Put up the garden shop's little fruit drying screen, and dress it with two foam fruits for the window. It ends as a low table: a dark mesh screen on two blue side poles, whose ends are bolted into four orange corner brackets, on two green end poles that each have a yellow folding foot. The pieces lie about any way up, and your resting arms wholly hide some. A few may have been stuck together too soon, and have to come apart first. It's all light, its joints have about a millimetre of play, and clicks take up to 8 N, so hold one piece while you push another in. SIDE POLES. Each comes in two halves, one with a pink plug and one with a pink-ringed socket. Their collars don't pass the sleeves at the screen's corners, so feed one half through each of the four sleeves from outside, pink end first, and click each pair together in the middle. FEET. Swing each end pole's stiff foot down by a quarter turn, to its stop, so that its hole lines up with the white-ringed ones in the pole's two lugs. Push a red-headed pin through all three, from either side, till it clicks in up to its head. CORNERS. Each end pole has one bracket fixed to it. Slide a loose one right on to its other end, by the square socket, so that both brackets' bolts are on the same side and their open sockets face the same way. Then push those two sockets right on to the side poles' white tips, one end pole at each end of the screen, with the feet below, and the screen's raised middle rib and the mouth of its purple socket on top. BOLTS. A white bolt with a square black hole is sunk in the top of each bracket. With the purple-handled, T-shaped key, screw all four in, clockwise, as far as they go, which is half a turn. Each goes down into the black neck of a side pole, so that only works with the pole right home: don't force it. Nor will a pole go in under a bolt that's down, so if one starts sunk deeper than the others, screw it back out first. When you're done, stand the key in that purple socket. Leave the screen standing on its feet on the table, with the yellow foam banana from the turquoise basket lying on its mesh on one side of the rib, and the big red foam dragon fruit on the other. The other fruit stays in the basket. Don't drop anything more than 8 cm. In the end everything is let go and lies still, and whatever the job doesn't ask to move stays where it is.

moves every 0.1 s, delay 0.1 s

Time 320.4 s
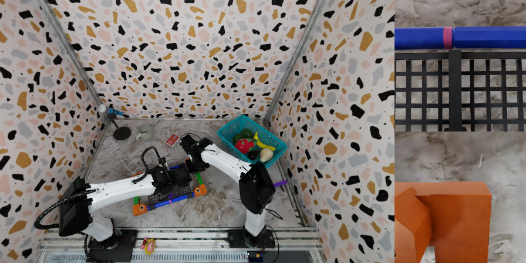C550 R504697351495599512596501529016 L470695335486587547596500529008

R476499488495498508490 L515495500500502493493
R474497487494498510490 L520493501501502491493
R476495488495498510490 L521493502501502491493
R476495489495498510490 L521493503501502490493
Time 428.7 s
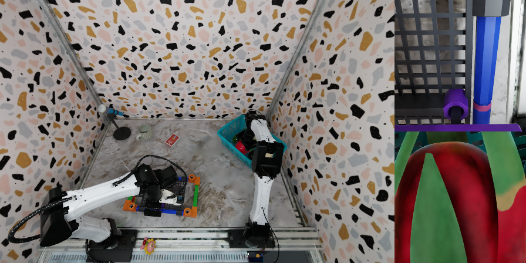C550 R577710398496600507545508411071 L465694310502600499491499400097

hold
R500493501 L500494501
R501486502 L500490501
R501480502 L500486500
R501474502 L498486499
R500466500502500500500 L496485498
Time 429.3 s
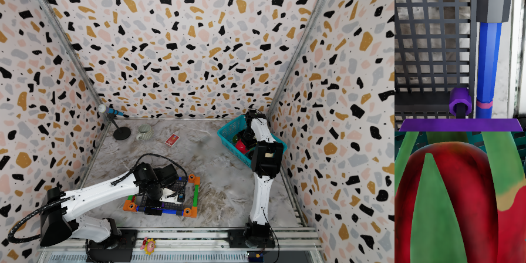C550 R577706399496600507545508411071 L466690311504600500491501400097

R500460498502500500500 L495484498
R500444496507500499500 L494484501500498501500
R500427496513500498500 L492486504500497501500
R485422491517496498500 L487488512500492500500
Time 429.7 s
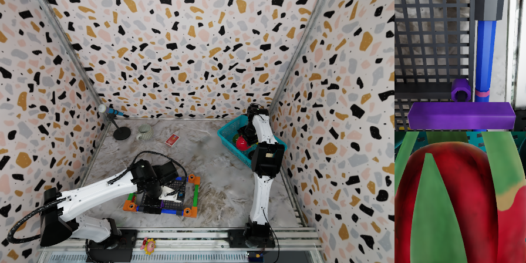C550 R577698399496600509545510411071 L466686312504600501492501400097

R471413488521493497500 L483490518501489499500
R448431479518487498500 L478490524502485498500
R434455474513483498500 L476489526502484498500
R429480469507481498500 L473487527503482497500
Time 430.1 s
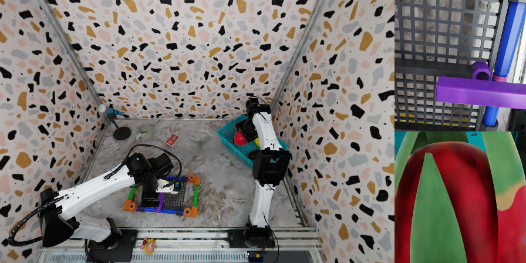C550 R563679391496597522556520419071 L460684319504600501507501400097

R431491470506481498500 L472487527504482497500
R434492470507481498500 L469487526505482497500
R434487470509482499500 L468487525505481497500
R434482471510482500500 L466487523505481497500
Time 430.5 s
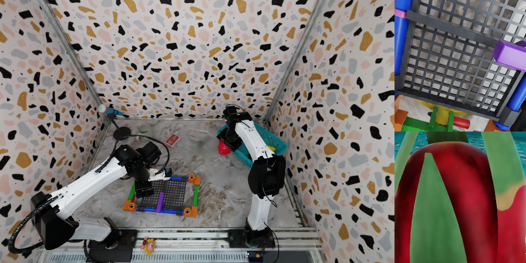C550 R539683377494598517574516435071 L450682328505600504529502404097

R433482471509482500500 L466488522506481497500
R433484471508483501500 L465488519506481498500
R433486469507483501500 L464488518506482498500
R434487468506483501500 L463489516506481499500
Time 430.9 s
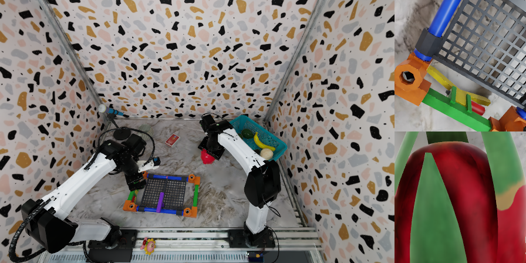C550 R516683365491598518587516454071 L439679334506599509549504413097

R434486468506483501500 L461489515506481499500
R433487469506483501500 L461488513506481499500
R431487472505484501500 L460488511507481499500
R430490472504484500500 L460487509507481500500
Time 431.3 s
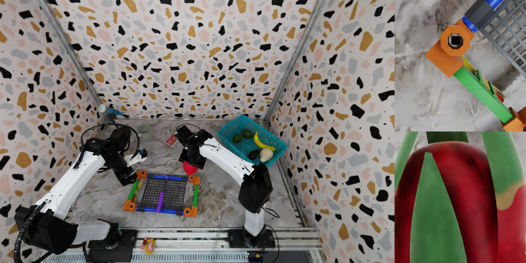C550 R493682351487598518596517476071 L426678339505599513568506427097

R431491471503484499500 L460488506507481500500
R435492470503484499500 L460488504507481501500
R438492469502484499500 L459488502507481501500
R444498466502484499500 L459488500507481502500
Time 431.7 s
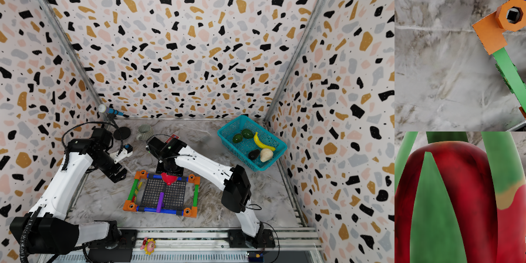C550 R466683338484597516599517498071 L411675339502598518583508445097

R447505464502484498500 L458487499507480502500
R466511472501489498500 L462488497507482502500
R480513484501493499500 L466489496507484503500
R495509496502497500500 L473490496506487503500
